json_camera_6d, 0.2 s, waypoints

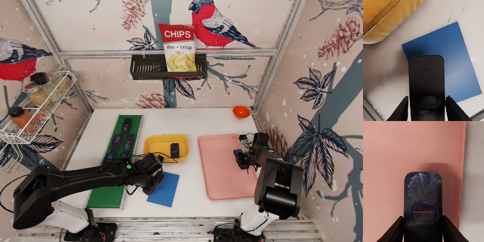R 317 201 904, -6 29 95, 99 -13 10, 46. L -133 282 793, 19 45 87, 82 41 -39, 46. Camera 847, -1 -68 -74
{"right": {"position": [0.317, 0.201, 0.904], "rotation": [-0.153, -0.947, 0.282, 0.987, -0.130, 0.097], "gripper": 0.046}, "left": {"position": [-0.133, 0.282, 0.793], "rotation": [0.532, -0.796, 0.289, 0.824, 0.410, -0.390], "gripper": 0.046}}

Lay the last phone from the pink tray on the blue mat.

{"right": {"position": [0.318, 0.178, 0.886], "rotation": [-0.161, -0.958, 0.238, 0.986, -0.146, 0.080], "gripper": 0.036}, "left": {"position": [-0.126, 0.259, 0.783], "rotation": [0.545, -0.808, 0.225, 0.802, 0.425, -0.419], "gripper": 0.035}}
